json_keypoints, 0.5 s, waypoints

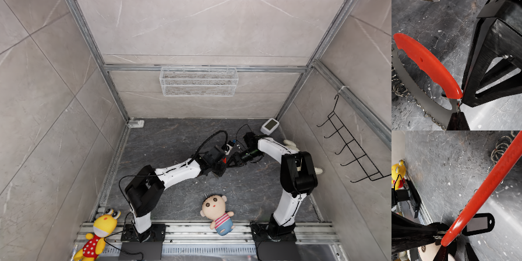R 300 -114 113, -21 77 -60, 32 -53 -79, 17. L 288 -76 126, 34 -52 -78, -67 -72 19, 2. Camera -96 75 905, 63 -1 -78, 0 -100 1
{"right": {"points": [325.0, -207.0, 185.4, 294.4, -104.8, 127.6, 306.0, -124.1, 98.8]}, "left": {"points": [248.0, -13.1, 220.0, 280.9, -83.7, 128.1, 295.5, -67.9, 123.8]}}

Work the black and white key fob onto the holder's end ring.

{"right": {"points": [326.6, -207.4, 187.8, 296.2, -105.4, 129.4, 308.1, -124.9, 100.6]}, "left": {"points": [247.6, -12.4, 215.4, 280.0, -80.2, 121.3, 293.6, -65.5, 117.6]}}
